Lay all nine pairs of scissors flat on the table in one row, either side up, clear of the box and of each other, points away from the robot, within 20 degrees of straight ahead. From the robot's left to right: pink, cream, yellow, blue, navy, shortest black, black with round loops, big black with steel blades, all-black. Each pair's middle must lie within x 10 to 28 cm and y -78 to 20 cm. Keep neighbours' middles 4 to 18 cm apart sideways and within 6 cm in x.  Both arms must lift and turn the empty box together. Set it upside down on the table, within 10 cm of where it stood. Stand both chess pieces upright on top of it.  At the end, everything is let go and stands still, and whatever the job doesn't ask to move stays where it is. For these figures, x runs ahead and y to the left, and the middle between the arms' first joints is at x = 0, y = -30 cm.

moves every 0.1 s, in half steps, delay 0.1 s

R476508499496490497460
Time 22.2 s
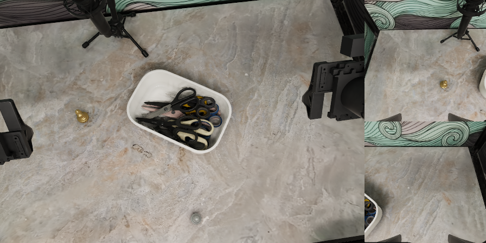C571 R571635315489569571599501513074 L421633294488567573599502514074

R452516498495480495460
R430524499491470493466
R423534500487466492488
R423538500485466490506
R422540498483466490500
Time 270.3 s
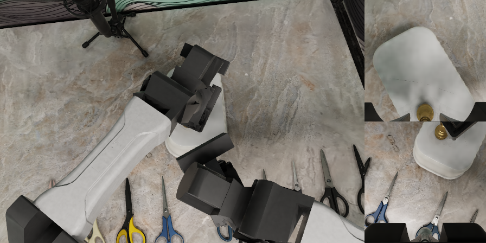C571 R520657265483593533588499548010 L505662313519590540589501455046

L502494502
L500488500
L500480498
L497462494
L497442490
L490424483504500497500
L481412475507500495500
L462408479509500493500
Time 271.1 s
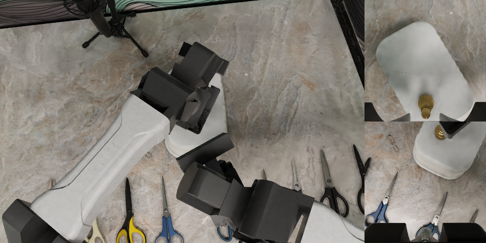C571 R520657265483593533588499548010 L502659309516592536589502455046

L448400485511500491500
L431412491511502493500
L411438498507502495500
R500500518 L405460502
R499500536 L411466502
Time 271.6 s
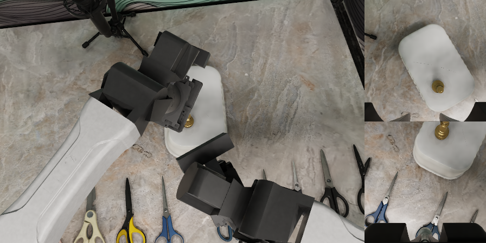C571 R520657265483593533588499548010 L492647308517590540590502457046

R498500562 L417462501503508496500
R492500578 L419456499505508495500
R484498589 L420454497505508495500
R482494592502494502491 L420456495505508495500
R481492594502492502491 L447464491504510497500
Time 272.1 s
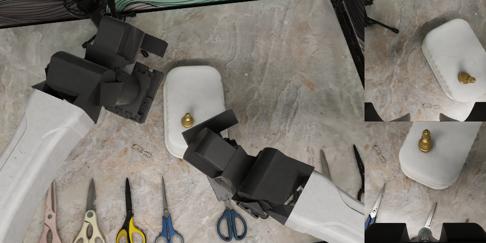C571 R523657277486593533589498545010 L474644311516591539591502459046

R481494594502492502491 L474472486503510496500
R481496594502492502491 L492476485503510496500
R481496594501492504491 L498476484503508496500
R481496596501494504491 L498476486504506497500
R481498596502494502491 L498476486504506497500
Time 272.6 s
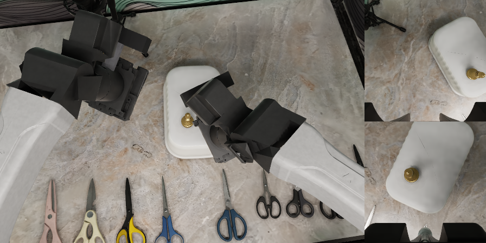C571 R522657294486593532589498545010 L469643311517591539590501457046

R479500596502494502491 L498478488503504496500
R479502594500494500491 L499484494
R480504590 L500494498
R476506592
R474508591
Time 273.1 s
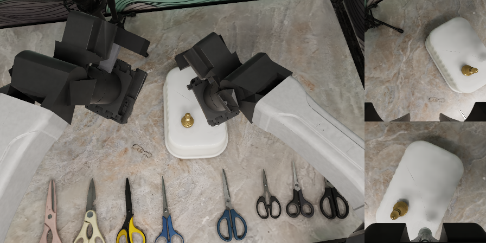C571 R519656312485593533589499546010 L469640310520590539589500455046

R477510586
R481512564
R487518553
R488524547
R488528545
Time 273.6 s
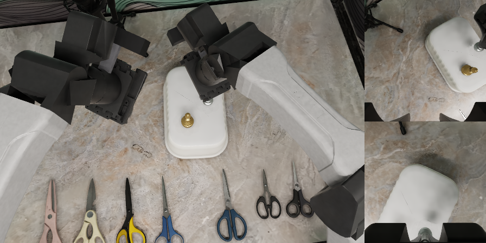C571 R515657325484593533588499547010 L469640309520590539589500455046

R493530539
R494524531
R497522526
R495524522
R497528522
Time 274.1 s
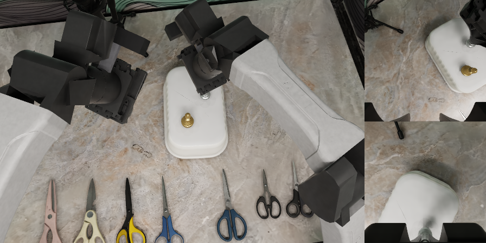C571 R515660329484593532588499547010 L470640310520590540589500455046

R495532524
R497536522
R497534520
R500532516
R500530512
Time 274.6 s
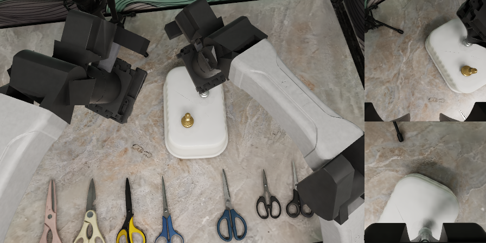C571 R514661331483593533588499547010 L470640310520590540589500455046

R500530512
R500530512
R500530512
R501526508
R499512506
R497506504
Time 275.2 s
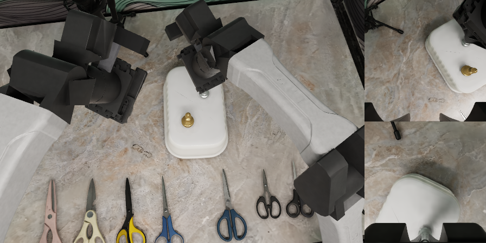C571 R514664332484593532588499547010 L470640310520590540589500455046

R497506504
R497506504
R497506504
R498506502
R500506502
R500506500
R500506500
R500502500
R500500500
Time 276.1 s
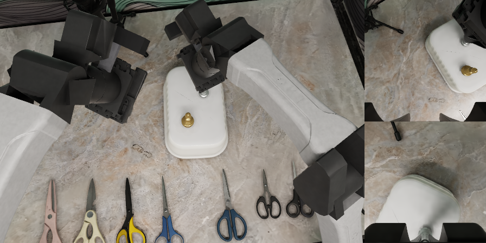C571 R514664332484593533588499547010 L470640310520590540589500455046

R500500498500500500537
R503500496498500500537
R503500496498500500531
R503492494500500500510
R503482496
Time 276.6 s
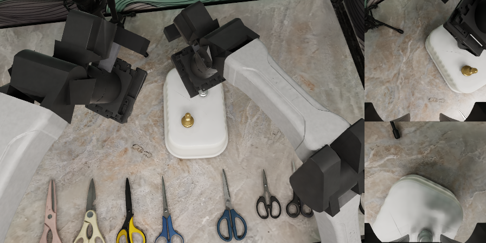C571 R514666333484594531588499547048 L470640310520590539589500455046

R503480496
R503480496
R503482496
R503474496
R503466494
R503446494
R501424496507500505500
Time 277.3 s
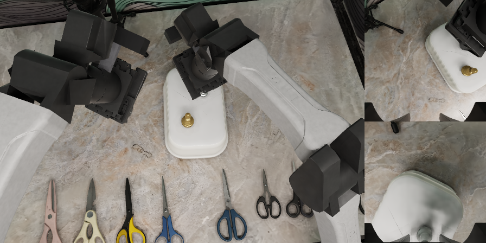C571 R515667331486595528588499547047 L470640310520590539589500455046

R505402493511500508500
R512392483511500508500
R527394479511500508500
R537402483511500508500
R550416485509500507500
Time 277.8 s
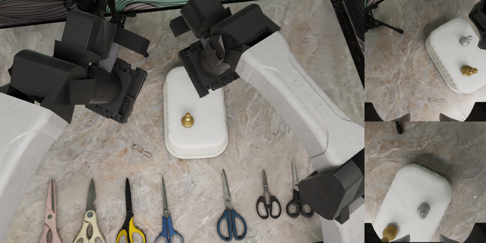C571 R519652326486595529588499547047 L470640310520590539589500455046

R560428486505500505500
R563442480
R563450478
R538470485
R517484490
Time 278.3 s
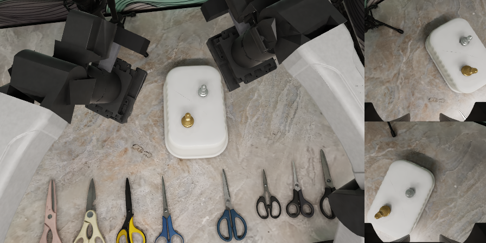C571 R531638324484593532589499546047 L470640310520590539589500455046

R503496492
R499500492
R499500494
R499500494
R501498494
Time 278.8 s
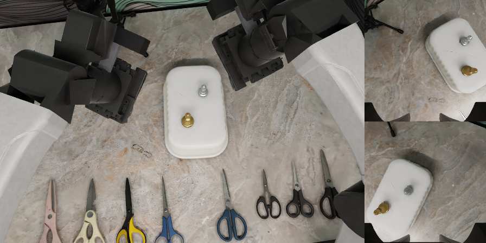C571 R533637323484593532588500547047 L470640310520590539589500455046

R501496496
R498494498
R498496498
hold
hold
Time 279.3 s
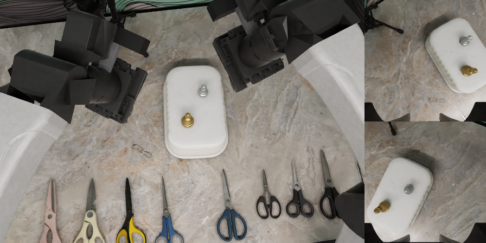C571 R533637323483593532588500547047 L470640310520590539589500455046

hold
hold
hold
hold
hold
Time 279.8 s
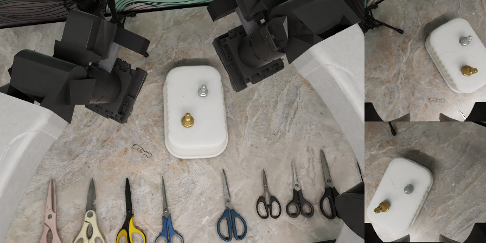C571 R533637323483593532588500547047 L470640310520590539589500455046

hold
hold
hold
hold
hold
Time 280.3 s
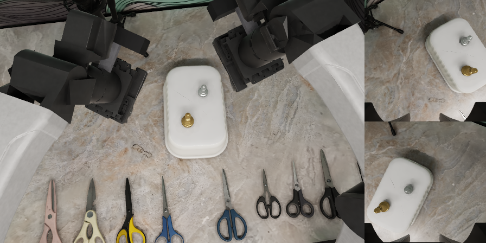C571 R533637323483593532588500547047 L470640310520590539589500455046

done
